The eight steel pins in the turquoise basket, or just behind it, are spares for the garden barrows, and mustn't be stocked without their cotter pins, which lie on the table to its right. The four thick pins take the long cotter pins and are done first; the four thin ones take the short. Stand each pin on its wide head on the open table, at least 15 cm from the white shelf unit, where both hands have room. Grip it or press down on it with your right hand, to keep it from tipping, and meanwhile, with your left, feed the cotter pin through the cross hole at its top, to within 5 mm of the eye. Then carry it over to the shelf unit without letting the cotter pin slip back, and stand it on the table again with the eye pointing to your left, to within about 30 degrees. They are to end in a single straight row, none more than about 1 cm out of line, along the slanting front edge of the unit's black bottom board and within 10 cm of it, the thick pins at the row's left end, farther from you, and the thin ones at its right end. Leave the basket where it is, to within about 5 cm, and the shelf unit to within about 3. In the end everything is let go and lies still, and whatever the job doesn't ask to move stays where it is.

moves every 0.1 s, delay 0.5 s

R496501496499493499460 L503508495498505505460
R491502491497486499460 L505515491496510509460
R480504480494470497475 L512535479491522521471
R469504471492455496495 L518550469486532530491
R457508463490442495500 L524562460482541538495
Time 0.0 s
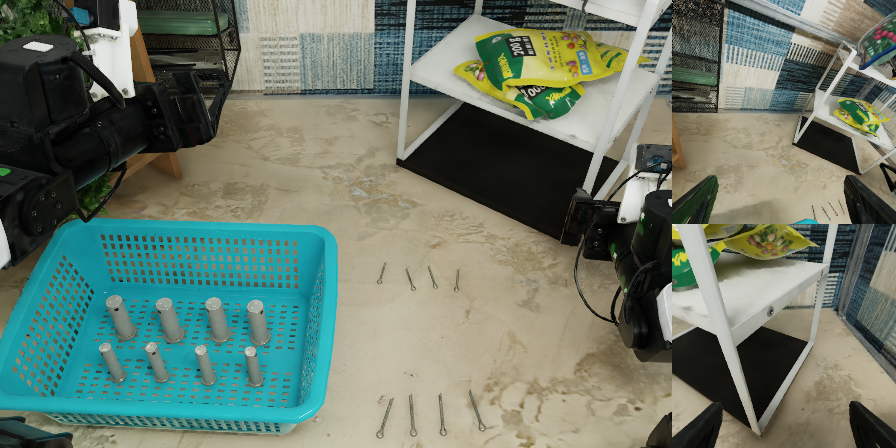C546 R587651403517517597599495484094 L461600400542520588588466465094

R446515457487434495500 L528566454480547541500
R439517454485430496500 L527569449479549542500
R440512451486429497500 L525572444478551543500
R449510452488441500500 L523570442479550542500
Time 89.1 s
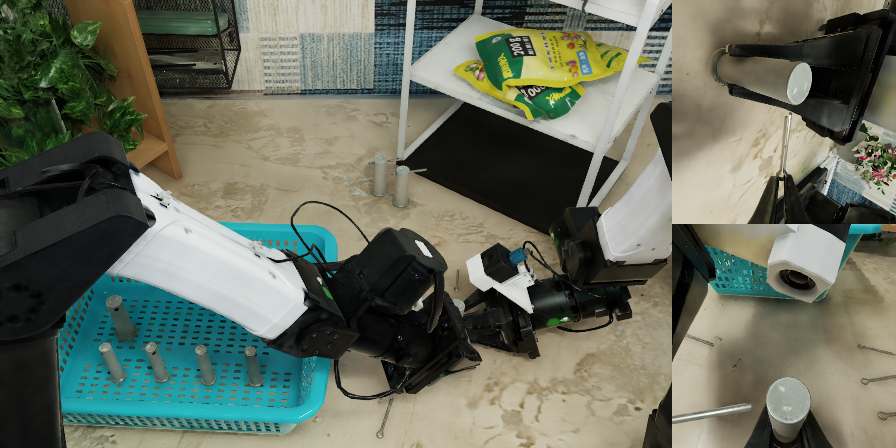C546 R532674373405530499497495600019 L537663357572567518564426519007

R501503499 L501499502500499499494
R501503499 L501499503495495498494
R501503499 L500499503492492497494
R501503499 L500499503497496498494
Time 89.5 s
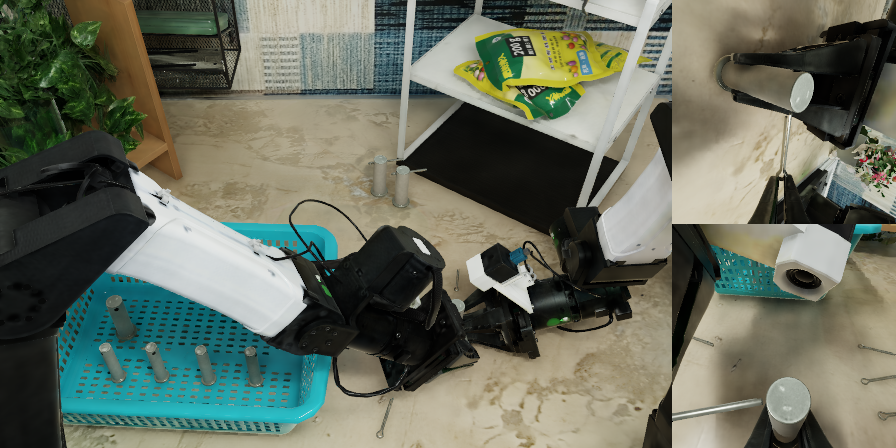C546 R532674373405530499497495600019 L536663357572567519565426515007

R501503499 L500499503502501500494
R501503499 L501499503507505501494
R501503499 L501498503510508502494
R501503499 L500499503505504501494
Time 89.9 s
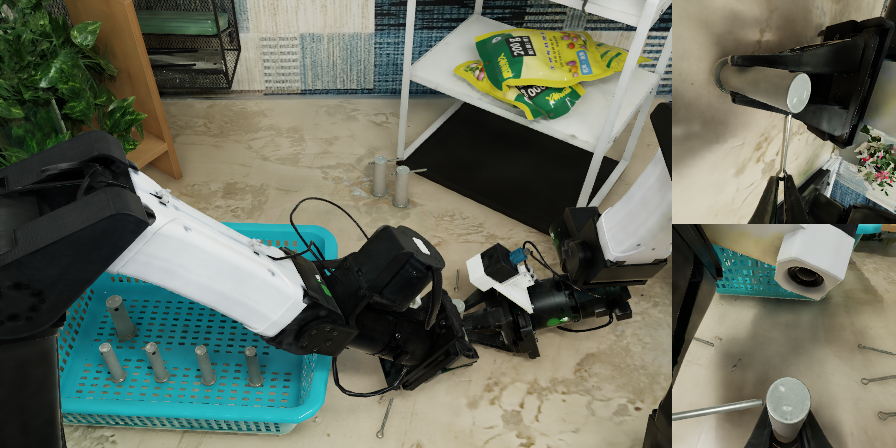C546 R532674373405530499497495600019 L536663357572567519565426516007

R501503499 L500499503500499499494
R501503499 L500499503498498499494
R501503499 L501499503
R501503499 L501499503
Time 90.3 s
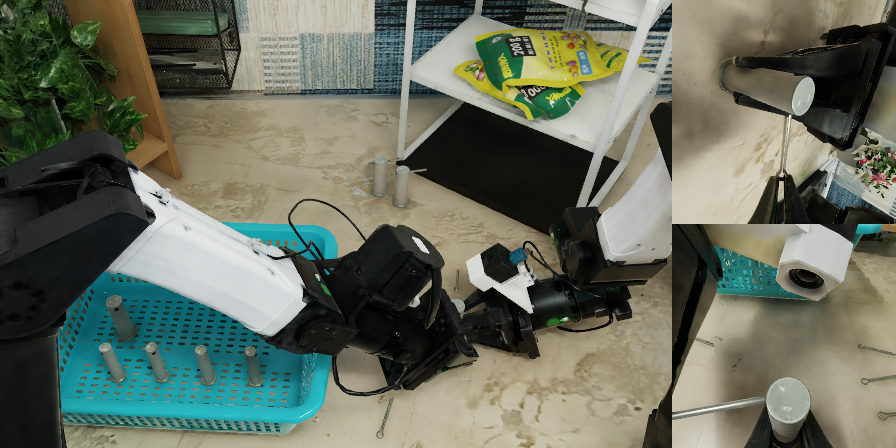C546 R532674373405530499497495600019 L536663358572567519565426516007

R501503499 L500499503
R501503499 L500499503
R501503499 L500499503
R501503499 L501499503
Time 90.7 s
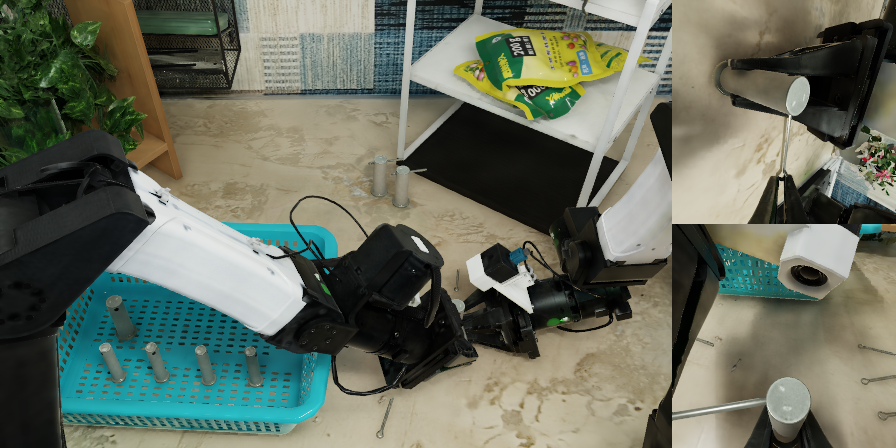C546 R532674373405530499497495600019 L536663358572567519566426514007

R501503499 L501499503
R501503499 L500499503
R501503499 L500499502
R501503499 L500499502
R501503499 L500499502
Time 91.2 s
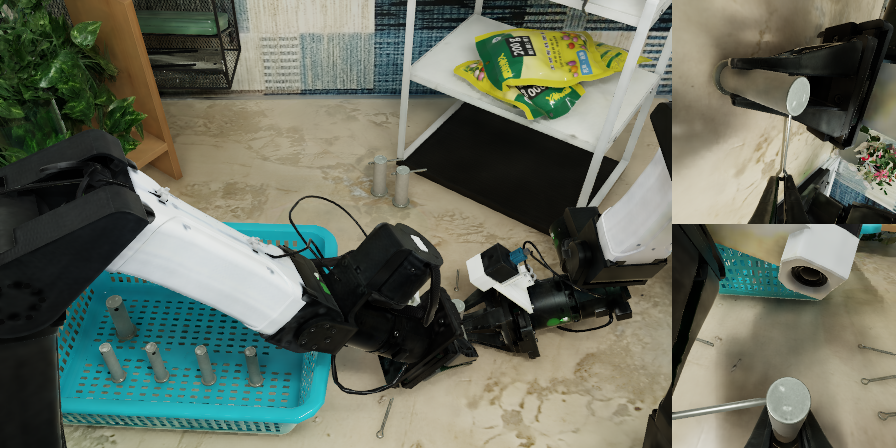C546 R532674373405530499497495600019 L536663358572567518565426515007

R501503499 L500500502
R501503499 L500499502
R501503499 L500500502
R501503499 L500499502
R501503499 L500500502
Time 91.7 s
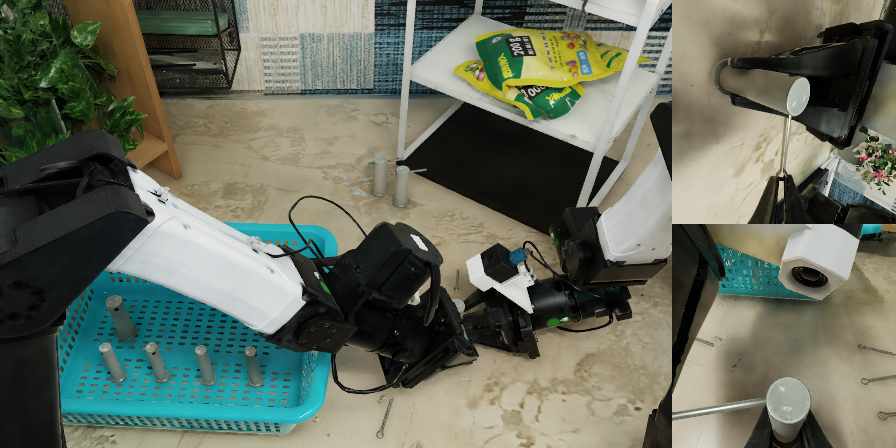C546 R532674373405530499497495600019 L536663358572567518565426515007

R501503499 L500499502
R501503499 L500500502
R501503499 L500500502
R501503499 L500500502
R501503499 L500500502
R501503499
R501503499
R501503499
R501503499 L501499499
R501503499 L502500496501500500494
R501503499 L503499493501501500494
R501503499 L503499493
R501503499 L503499493
R501503499 L503499493
R501503499 L503499493
R501503499 L502499495
R501503499 L502499495
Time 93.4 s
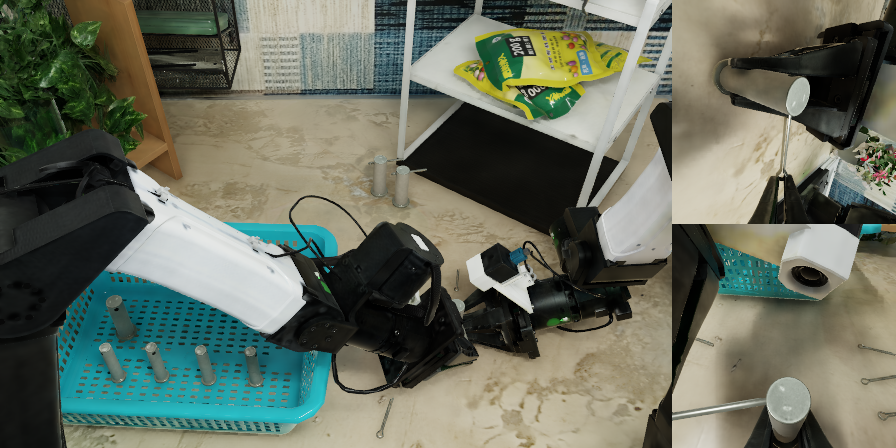C546 R532674373405530499497495600019 L536663358572567518565426515007

R501503499 L502499495
R501503499 L502499495
R501503499 L502499495
R501503499 L502499496
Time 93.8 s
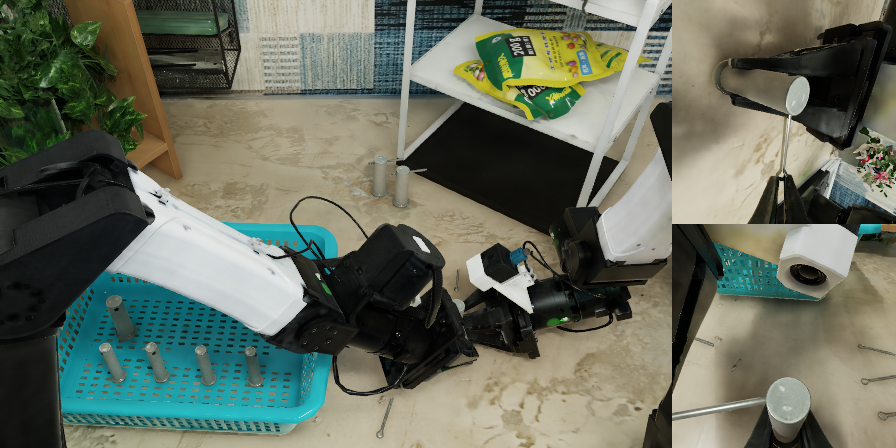C546 R532674373405530499497495600019 L536663358571567520566426515007

R501503499 L502500496
R501503499 L501500496
R501503499 L501500496
R501503499 L500501497
